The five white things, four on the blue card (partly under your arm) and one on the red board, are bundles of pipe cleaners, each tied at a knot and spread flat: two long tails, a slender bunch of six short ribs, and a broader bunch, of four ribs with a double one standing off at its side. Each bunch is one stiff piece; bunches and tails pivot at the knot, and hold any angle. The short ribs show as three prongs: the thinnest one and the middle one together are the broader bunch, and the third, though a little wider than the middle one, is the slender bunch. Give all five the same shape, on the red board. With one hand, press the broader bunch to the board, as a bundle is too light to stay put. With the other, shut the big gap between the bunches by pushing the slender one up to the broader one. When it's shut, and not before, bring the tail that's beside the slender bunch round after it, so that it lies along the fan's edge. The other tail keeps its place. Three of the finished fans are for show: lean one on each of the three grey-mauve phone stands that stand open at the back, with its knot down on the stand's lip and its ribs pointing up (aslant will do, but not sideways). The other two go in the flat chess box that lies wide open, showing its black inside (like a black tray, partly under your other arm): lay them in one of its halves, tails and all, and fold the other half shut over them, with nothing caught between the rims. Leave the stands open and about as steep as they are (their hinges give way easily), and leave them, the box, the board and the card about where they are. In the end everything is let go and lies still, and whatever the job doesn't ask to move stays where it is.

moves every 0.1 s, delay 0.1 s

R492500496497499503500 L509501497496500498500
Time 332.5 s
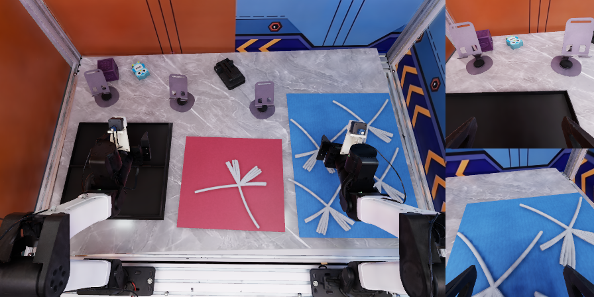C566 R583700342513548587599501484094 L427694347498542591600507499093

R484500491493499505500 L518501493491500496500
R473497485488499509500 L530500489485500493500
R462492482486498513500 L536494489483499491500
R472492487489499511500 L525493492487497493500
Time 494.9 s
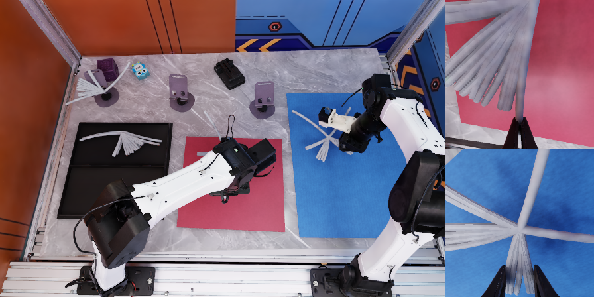C566 R584702337492600504555501583029 L496699307486598513599514502004

R469495491502502499490 L477478523509511504497
R470495491502503499490 L478478525510511504497
R469495490502504499490 L479478526511512504497
R462496486502503499490 L475477529511514505497
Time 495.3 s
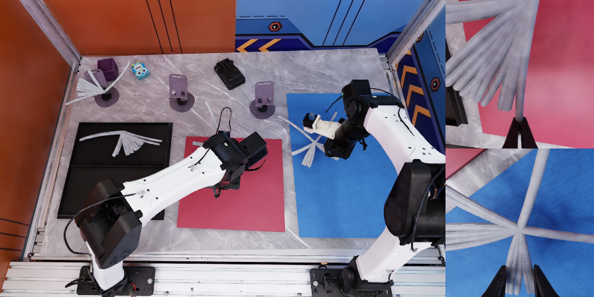C566 R574702334492600503554502584029 L490697312483597518598519492004

R470495489502503499490 L479478525510511503497
R471495490502503498490 L480476527511511503497
R470496490502504498490 L480477528511512504497
R464496487502503498490 L477476530512514505497
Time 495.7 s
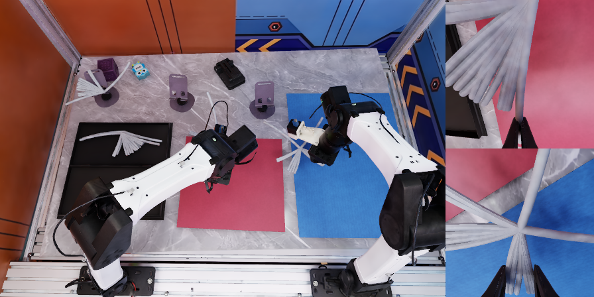C566 R563702329492600503553502585029 L484696317481595524595524481004

R470496489502503499490 L481478526511511503497
R472495490503504499490 L480477526511511503497
R470496489503504499490 L480476528512512504497
R463496486503503499490 L477475531513514504497
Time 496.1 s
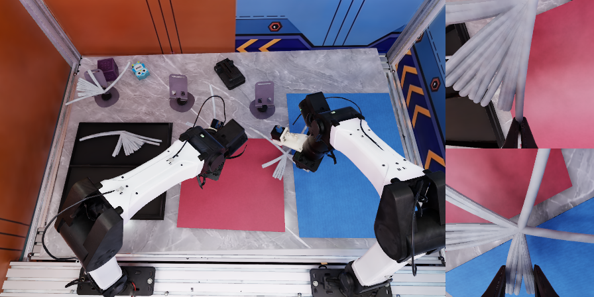C566 R552702325492600503552502585029 L478694322479593530591530470004

R470496489502503499490 L481476527512510503497
R471496490502504499490 L482475527512511503497
R470496490503505499490 L483474529513512504497
R464496488503504499490 L478475530513514505497
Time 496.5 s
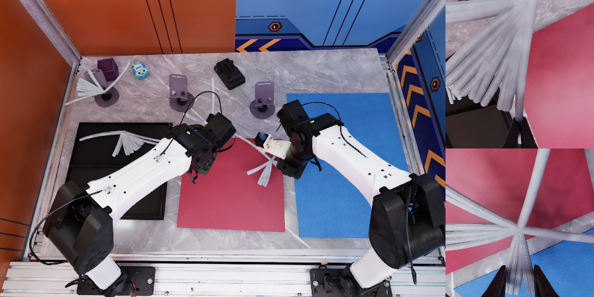C566 R541702320492600502551502586029 L473693328479591537585536461004

R470496491503503500490 L482475527512510503497
R470496492503504500490 L482474528513511503497
R468496493503504500490 L482473530513512503497
R460495491503504500490 L478473532514513504497
